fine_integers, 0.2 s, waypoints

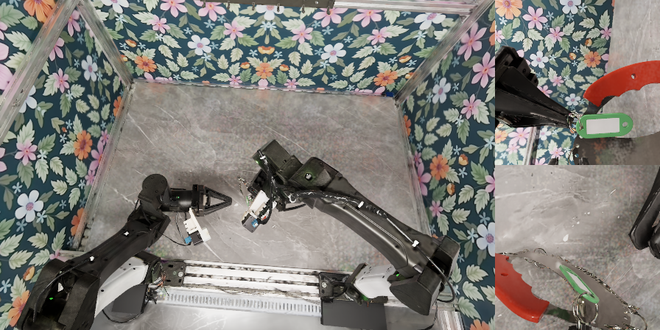R 211 3 209, 8 42 -90, 46 79 41, 1. L 189 85 201, 8 -99 -7, 1 7 -100, 13. Camera -2 16 884, 41 2 -91, 7 -100 0
21064,271,20878,-7387,-29437,-6855,103,18867,8461,20081,-760,22508,-20927,1297

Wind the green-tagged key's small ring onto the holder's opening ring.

21037,292,20784,-7373,-29413,-6766,0,18851,8447,20082,-752,22512,-20931,1228
